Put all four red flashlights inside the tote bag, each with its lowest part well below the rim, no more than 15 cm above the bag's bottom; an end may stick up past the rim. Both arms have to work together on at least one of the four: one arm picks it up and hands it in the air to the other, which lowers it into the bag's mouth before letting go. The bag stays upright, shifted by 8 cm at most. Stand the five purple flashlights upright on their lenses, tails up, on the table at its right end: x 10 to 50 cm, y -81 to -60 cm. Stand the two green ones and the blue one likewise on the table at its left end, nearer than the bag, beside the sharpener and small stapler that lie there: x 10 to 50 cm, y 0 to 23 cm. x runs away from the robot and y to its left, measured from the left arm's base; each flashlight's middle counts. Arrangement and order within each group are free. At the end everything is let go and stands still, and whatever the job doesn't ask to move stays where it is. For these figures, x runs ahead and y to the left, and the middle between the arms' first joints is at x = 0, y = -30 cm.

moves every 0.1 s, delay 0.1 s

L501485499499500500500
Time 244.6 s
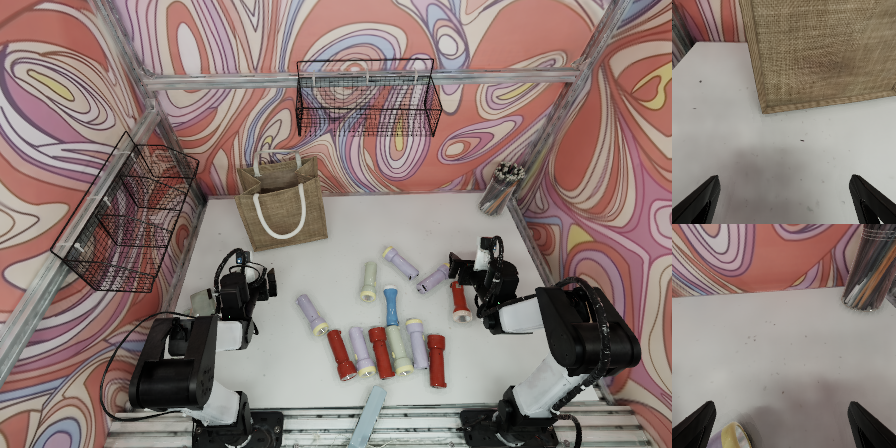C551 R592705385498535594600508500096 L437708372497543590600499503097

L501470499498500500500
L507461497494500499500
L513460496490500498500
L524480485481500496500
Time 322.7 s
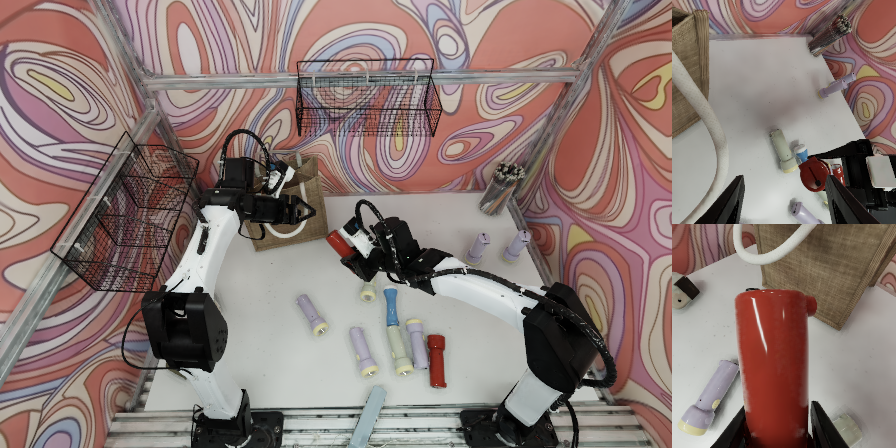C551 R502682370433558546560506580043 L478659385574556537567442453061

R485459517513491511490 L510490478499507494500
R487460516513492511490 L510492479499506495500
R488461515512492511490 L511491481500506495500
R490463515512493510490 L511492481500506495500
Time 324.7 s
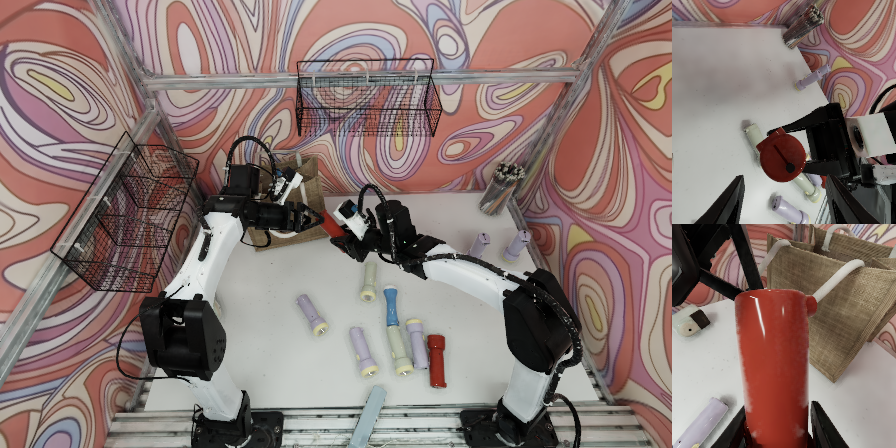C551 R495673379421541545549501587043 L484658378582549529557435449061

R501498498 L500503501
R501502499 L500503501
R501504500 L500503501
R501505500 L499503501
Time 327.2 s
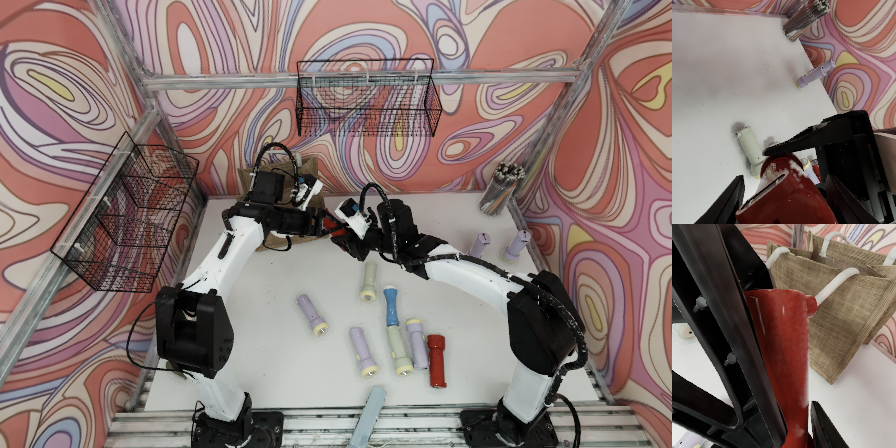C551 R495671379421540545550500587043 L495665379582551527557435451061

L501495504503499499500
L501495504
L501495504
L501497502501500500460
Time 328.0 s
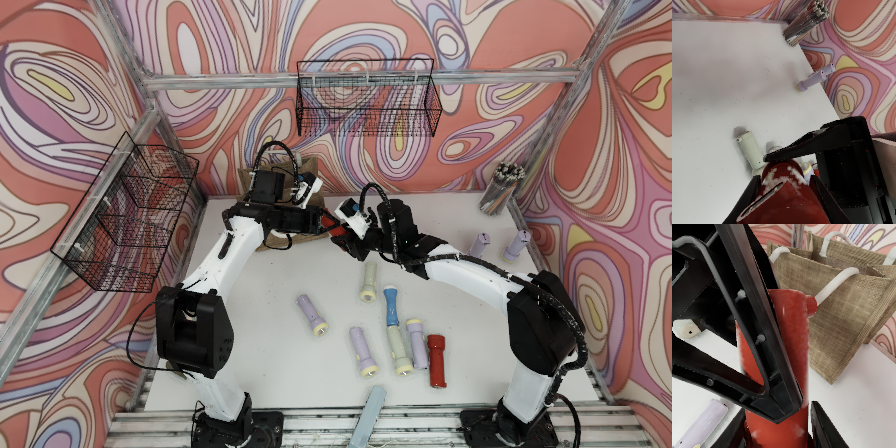C551 R495671379421540545550500587043 L495664380582550528557435450037

L500498500501500500464
R500501500499499500514
R500501500499499500510
R499501499499499500509
hold
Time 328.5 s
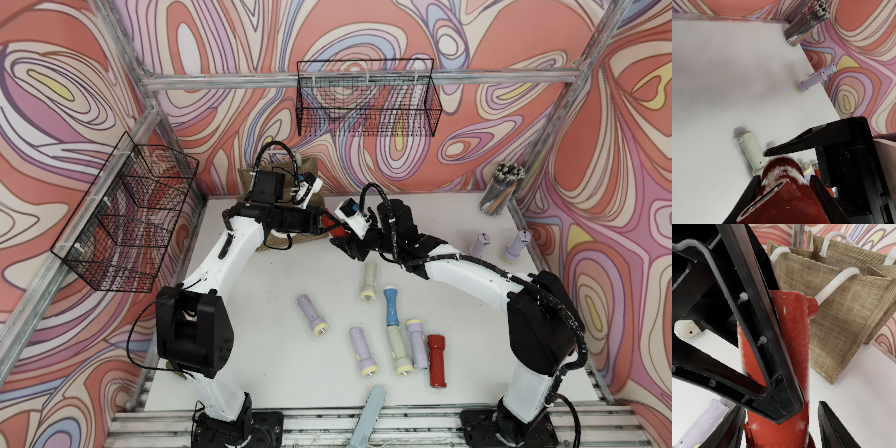C551 R495671379421540545550500587053 L495664380581551529558436450037

L500498500
L500498500
R511496493499501499500 L500498499
R524490487
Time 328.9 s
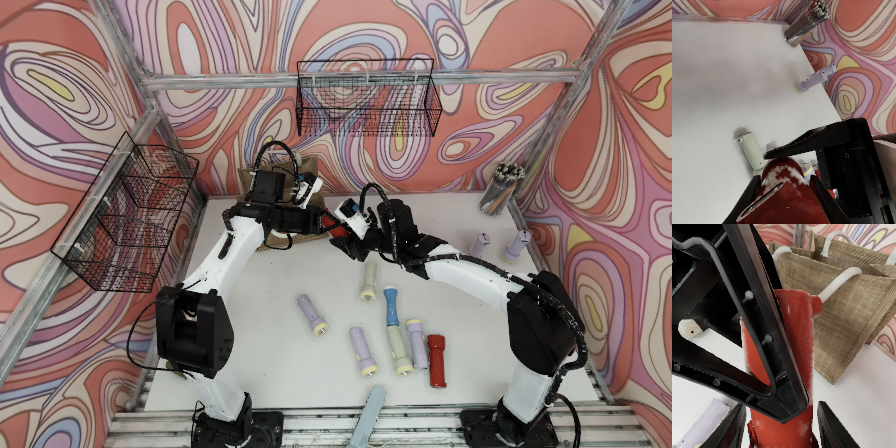C551 R495671379420541545549501587052 L496664381581551529558436450037

R535489478496506498500 L493493497
R541485472495510498500 L486487495500499500490
R536483471495512498500 L483483492
R535494471493515496500 L474473494503497502490
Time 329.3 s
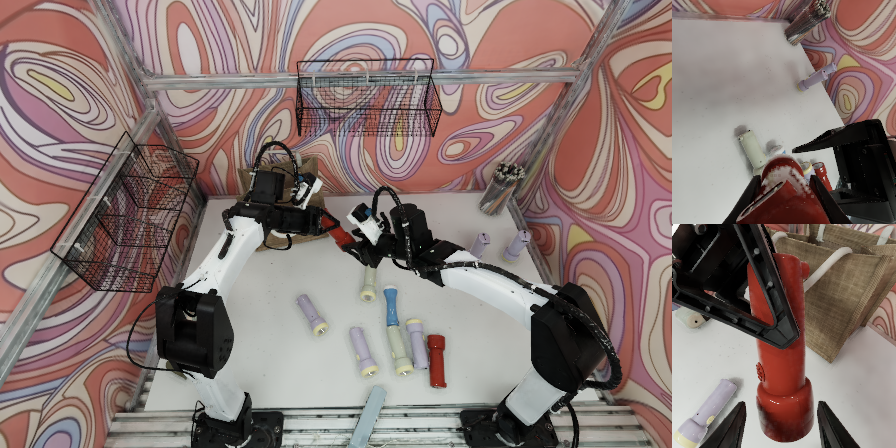C551 R505670373423545546553503585052 L494665380581552529558435451037

R534506471490518495500 L469463496507495504490
R529513472489516494500 L471460497509495504490
R529516471489517494500 L472464503510493506490
R530515471489519494500 L473471509510491508490
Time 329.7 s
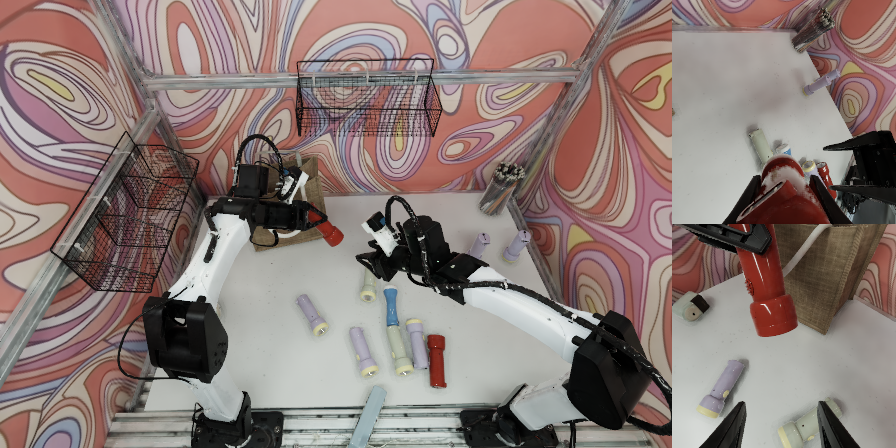C551 R513671364432552552564507577052 L487658381578552535563439451037

R529515472490518495500 L476478513508490509490
R530514471491518495500 L475479517509489510490
R532516471491519494500 L474478520510488510490
R531517472491519494500 L475480521509488509490
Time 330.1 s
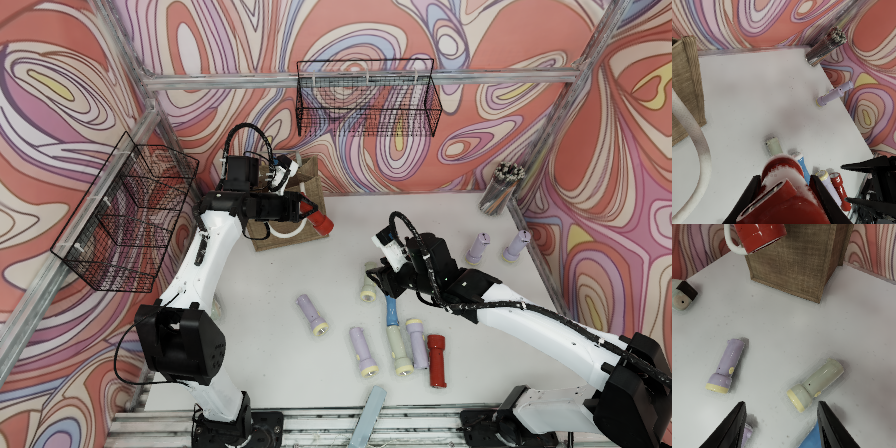C551 R520675354442561554574511566052 L481652385571554545571448452037

R532517471491519494500 L474482524509488510490
R534519470490520494500 L474482527509487510490
R533519471491519494500 L475485528509488510490
R534519470491520494500 L474489530508487510490
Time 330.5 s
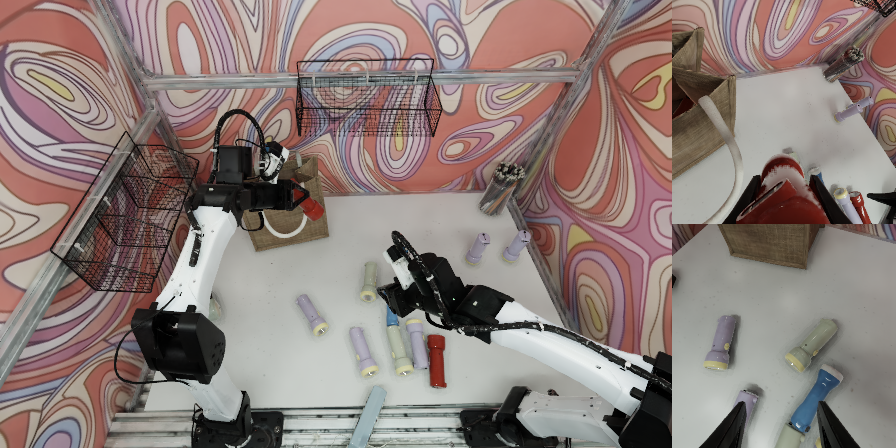C551 R527680345453569555583513554052 L475646390561554557579458456037

R535520470491520493500 L473490532508487510490
R535520470491520493500 L473488533509487510490
R537520470491520493500 L473485533510487510490
R538521469491521493500 L472483534511486511490
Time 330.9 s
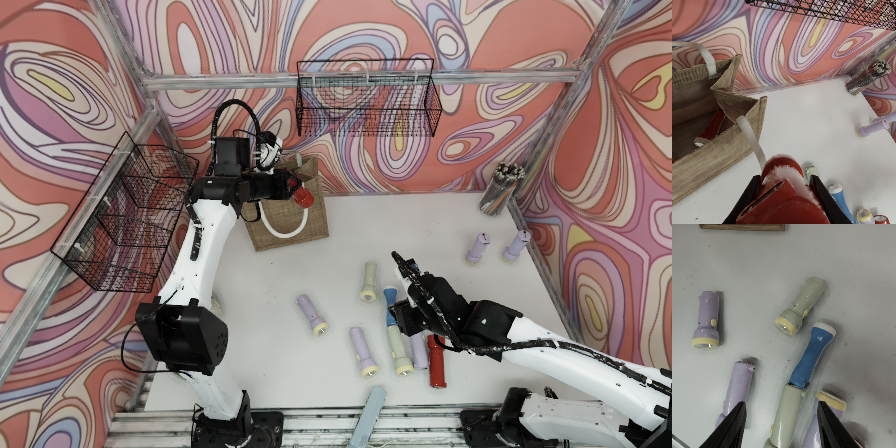C551 R534686335465577554591514540052 L470643398550555566586467462037

R538521469492520493500 L472483533511486510490
R539522468492520492500 L471483534511486510490
R540522468492521492500 L471483534511486511490
R539522470492520492500 L471482535511486511490
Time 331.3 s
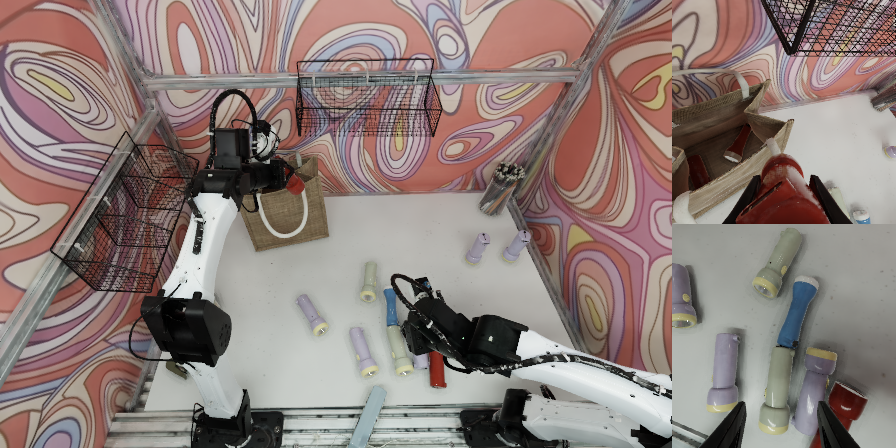C551 R541692324476584549596513525052 L465640406538553576592477470037

R540522470493520492500 L470483534512486511490
R540523470493520491500 L470484533512486510490
R536520475495518492500 L473486528510488509490
R534518479496517492500 L474487527510488509490
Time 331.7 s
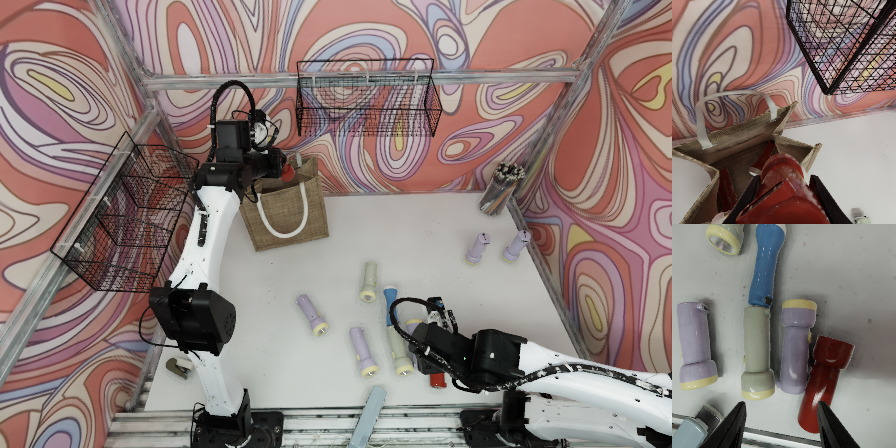C551 R549699314488590542599509509052 L459637414525550583597487478037

R531516484497516493500 L477488524509489508490
R528514486498513494500 L479489521509490507490
R523510491499510495500 L482490517508492506490
R520509492500508495500 L484492515507493505490
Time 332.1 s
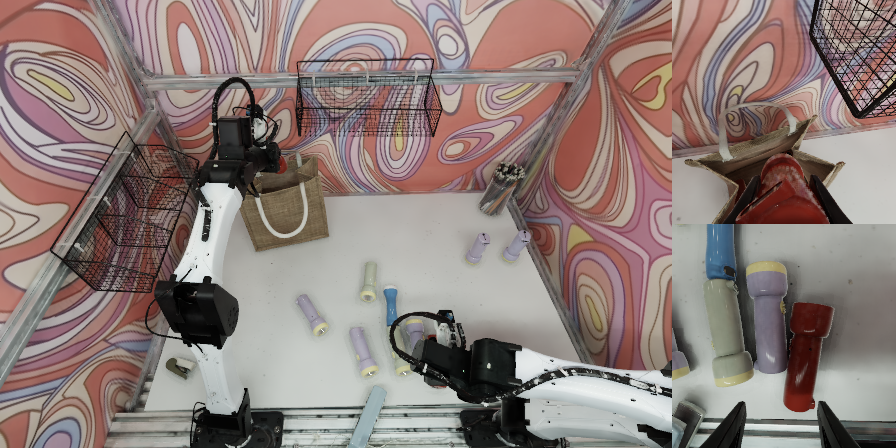C551 R554704308496593538600505497052 L456637419517546587599494485037

R518509493500507495500 L486494513507494505490
R517510493500506495500 L487497513506494504490
R517510495500505495500 L488501512505495504490
R516509495500505495500 L488503511503495504490
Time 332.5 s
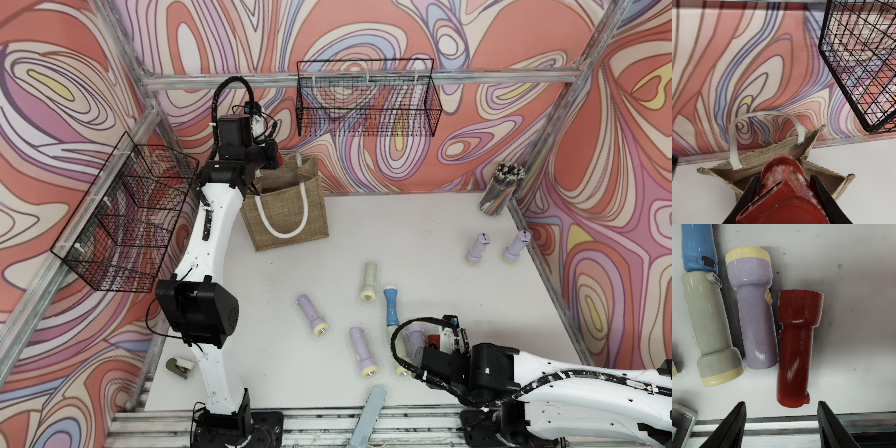C551 R556706306499593536599505491052 L454635421512543590599497488037

R515510496499504495500 L490505509503495503490
R513510496499503495500 L490505509503496503490
R513509497500502495500 L491506508502496503490
R511506499501502496500 L492501506503497503490
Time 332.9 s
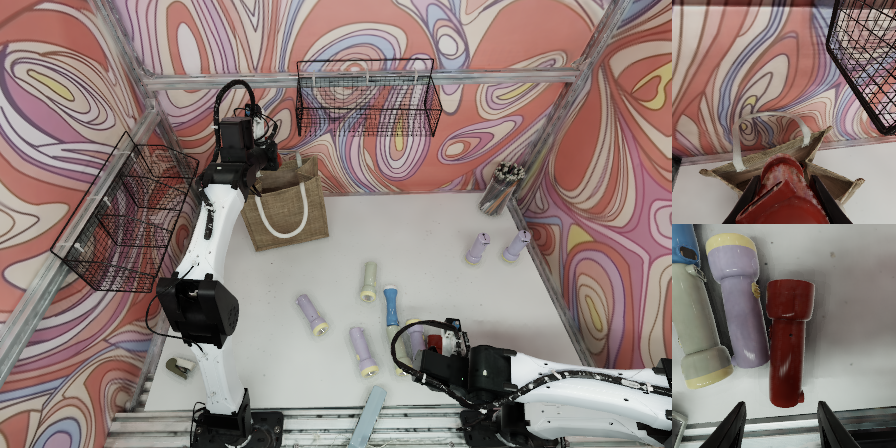C551 R558708305502594534599503488052 L453637423510542590599498489037

R509503500501501497500 L493497505503497502490
R508502500502501497500 L493497505503497502490
R508502500502501497500 L493496504503497502490
R509502501502501497500 L493496504503497502490
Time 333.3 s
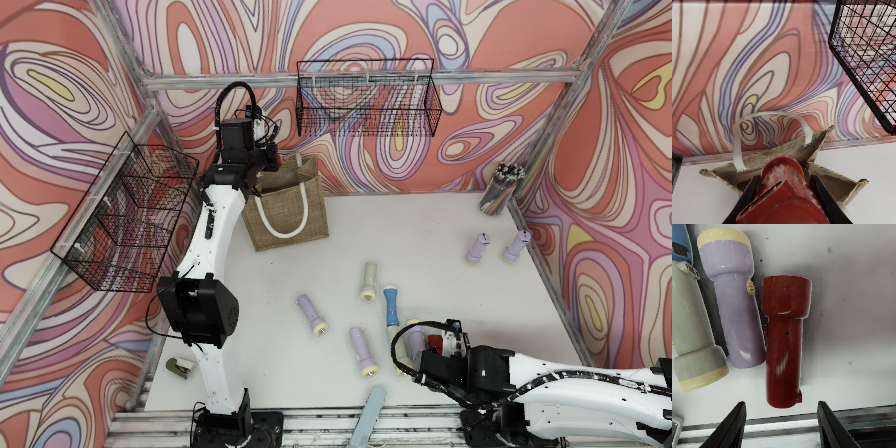C551 R558709305502594534599503487052 L453638423509542590599499490037

R508502501502500497500 L494497503502498502490
R507500502502500497500 L496499502
R505499502 L497500501
R504498502 L497501501
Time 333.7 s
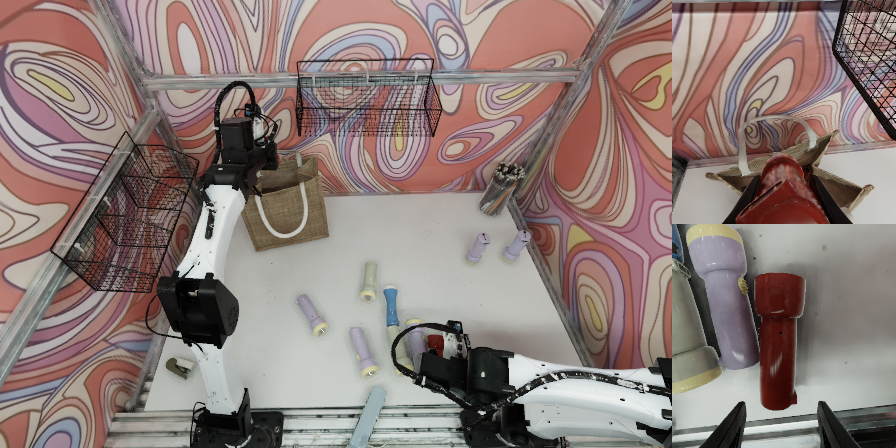C551 R560710305504594534599501486052 L452637424507540591600501492037

R503499501 L498501501
L498501501
L500502500
hold
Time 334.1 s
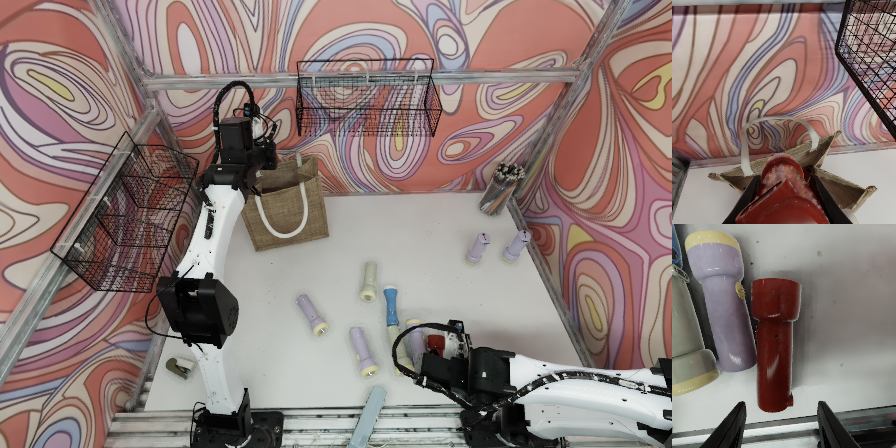C551 R560710305505593535599500486052 L451636424507540592600501492037

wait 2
R498510500 L500516504494500500490
R496520501 L499531507489500500490
R493529503 L499544510484500500490
R490521504 L499536506487500500490
